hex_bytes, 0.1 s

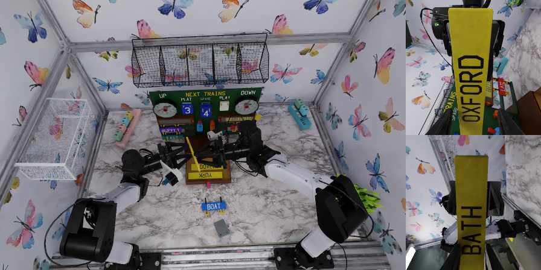R -29 672 374, -99 13 -10, 15 96 -22, 29. L -72 690 406, 94 -7 33, 15 96 -24, 51. Camera 945, -2 82 57, 100 2 0

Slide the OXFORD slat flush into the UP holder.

800800800800800800CF88007FE80580080080074B
